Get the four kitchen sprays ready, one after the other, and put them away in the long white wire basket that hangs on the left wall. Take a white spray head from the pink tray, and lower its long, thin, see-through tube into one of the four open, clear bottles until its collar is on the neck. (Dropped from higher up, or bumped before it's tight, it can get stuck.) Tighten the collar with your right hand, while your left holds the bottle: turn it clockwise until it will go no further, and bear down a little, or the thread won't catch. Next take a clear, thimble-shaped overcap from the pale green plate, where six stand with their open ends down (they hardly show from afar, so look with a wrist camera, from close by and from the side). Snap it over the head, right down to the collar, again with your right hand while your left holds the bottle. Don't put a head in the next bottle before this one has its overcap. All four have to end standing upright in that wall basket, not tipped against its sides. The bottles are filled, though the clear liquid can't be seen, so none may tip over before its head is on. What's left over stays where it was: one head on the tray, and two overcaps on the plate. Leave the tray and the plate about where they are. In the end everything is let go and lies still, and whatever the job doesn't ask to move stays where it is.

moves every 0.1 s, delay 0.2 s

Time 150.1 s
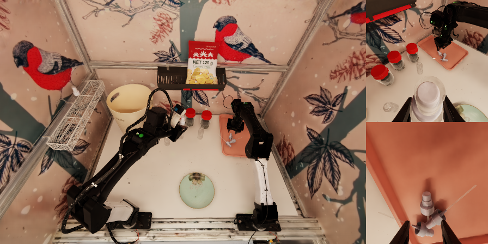C549 R586713415504600508595499469039 L502646371563549560570499428036

L454480505499478501490
L453479504499477500490
L456481504499478500490
L455480503500478500490
L452479503500477500490
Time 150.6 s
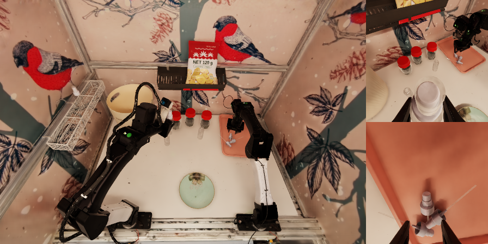C549 R586713415504600508595499469039 L488638372547550573584499446036

L455482503500478500490
L454481503500477500490
L453482502500477500490
L456484502500479500490
L454485503501478500490
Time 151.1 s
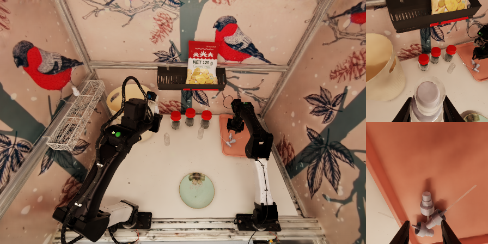C549 R586713415504600508595499469039 L474630373528550582595500468036

L453487503500477501490
L457489503500479501490
L456487503500478500490
L454490504500476500490
L458493505500478500490
